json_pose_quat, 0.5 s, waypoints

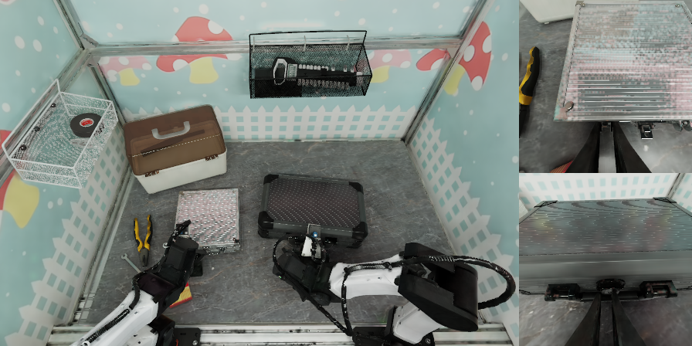R 253 -104 60, 87 -13 -47, -16 -99 -1, 10. L 229 256 47, 70 3 -72, 5 -100 0, 14. Camera -126 41 883, 62 0 -78, 0 -100 -1
{"right": {"position": [0.253, -0.104, 0.060], "rotation": [0.036, 0.855, -0.070, 0.512], "gripper": 0.010}, "left": {"position": [0.229, 0.256, 0.047], "rotation": [0.009, -0.926, -0.023, -0.377], "gripper": 0.014}}

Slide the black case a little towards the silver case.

{"right": {"position": [0.233, -0.091, 0.068], "rotation": [0.032, 0.862, -0.082, 0.499], "gripper": 0.060}, "left": {"position": [0.229, 0.256, 0.048], "gripper": 0.000}}
